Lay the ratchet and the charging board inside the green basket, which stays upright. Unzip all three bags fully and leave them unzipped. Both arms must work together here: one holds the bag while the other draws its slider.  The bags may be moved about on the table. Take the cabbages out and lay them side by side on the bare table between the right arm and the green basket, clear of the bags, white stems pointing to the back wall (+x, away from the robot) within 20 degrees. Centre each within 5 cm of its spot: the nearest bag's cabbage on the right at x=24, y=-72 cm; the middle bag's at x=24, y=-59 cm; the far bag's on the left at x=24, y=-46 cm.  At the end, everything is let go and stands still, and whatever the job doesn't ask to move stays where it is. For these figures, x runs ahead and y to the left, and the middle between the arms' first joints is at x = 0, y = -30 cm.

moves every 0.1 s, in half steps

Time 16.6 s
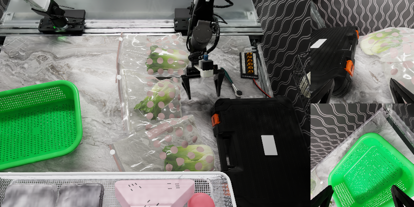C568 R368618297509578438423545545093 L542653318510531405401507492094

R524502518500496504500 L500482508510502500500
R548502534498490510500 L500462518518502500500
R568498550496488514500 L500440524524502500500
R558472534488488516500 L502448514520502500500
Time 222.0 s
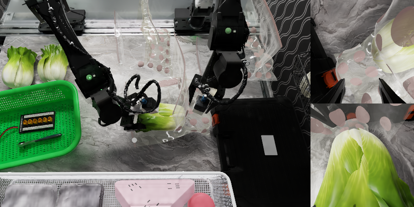C568 R499660301580559488484502401074 L536654309478586454409499542058

R424366470490528498490 L496528518512500500500
R438394474490524500490 L496528518512500500500
R450430476494520502490 L496528518512500498500
R456468478498518506490 L496528518512500498500
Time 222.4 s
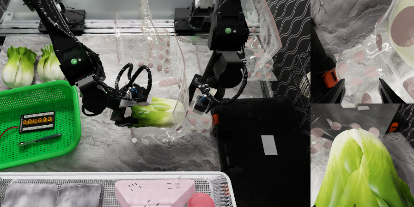C568 R495644300581556482479499402074 L536654309478586454409499542058

R458488478500516508490 L496528518512502500500
R458486478498516506490 L494526518512502500500
R460484476496516506490 L494528518512502500500
R464482478496514504490 L496528518512500498500
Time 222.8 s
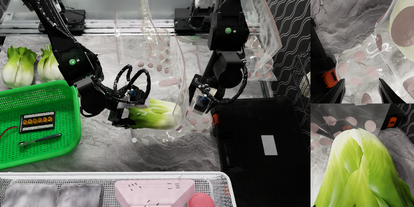C568 R493645299579558480476500403074 L536654309478586454409499542058

R474478484496510502490 L496528518512500498500
R488478494 L496528518512500500500
R500488502 L494528518512502500500
R504500504 L494528518512502500500
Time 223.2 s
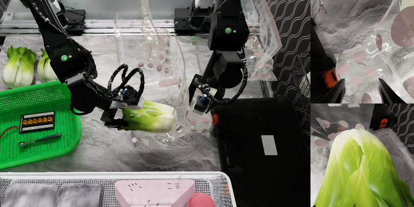C568 R489642297578558474471497404074 L536654309478586454409499542058

R502508504 L496528518512502500500
R502510502 L496528518512500500500
R502508502 L496528518512500498500
R502504502 L496528518512500498500
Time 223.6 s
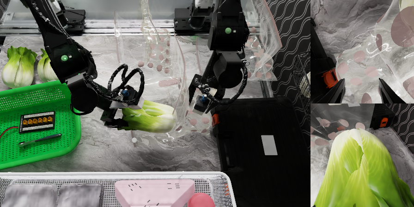C568 R489642297577558475471497404074 L536654309478586454409499542058

R502504502 L496528518512500500500
R502504502 L494528518512502500500
R502504502 L494528518512502500500
R502504500 L494528518512502500500
R502504500 L496528518512500498500
R480496520500510500490 L496528518512500498500
R458488538498520498490 L496528518512500500500
R440472550496530498490 L494526518512502500500
R460442520486526494490 L494528518512502500500
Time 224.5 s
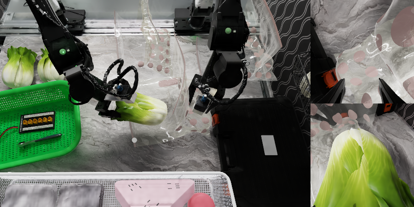C568 R481647307573563473464503407074 L536654309478586454409499542058

R464424506480528492490 L496528518512502500500
R458436510482532492490 L496528518512500500500
R440462532490536496490 L496528518512500498500
R452468522492530498490 L496528518512500498500
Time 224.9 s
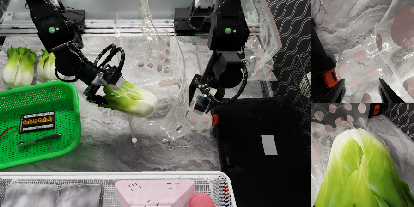C568 R475641312570561463453500412074 L536654309478586454409499542058

R458462522490532496490 L496528518512500500500
R456464526488532496490 L494528518512502500500
R448472546492536498490 L494526518512502500500
R464470528492528498490 L494526518512502500500
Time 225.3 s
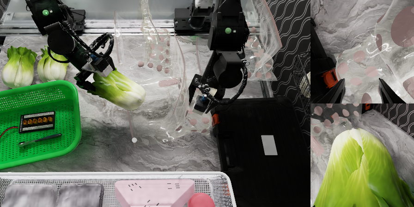C568 R466639322563561452440499420074 L536654309478586454409499542058

R464468524488532496490 L496514518512500500500
R460478530490536498490 L496498518512500498500
R456490540492536500490 L496492518510500498500
R454484542492542498490 L496472518510500500500
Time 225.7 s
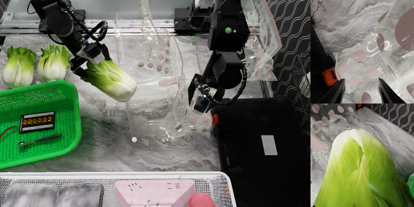C568 R460638329556561445431498428074 L536654310478587456409499542058

R450484542490548498490 L498454518506502500500
R458488530492542498490 L498450512
R454490530492548498490 L506428516496500502508
R446494532492554498490 L514408526492500502508
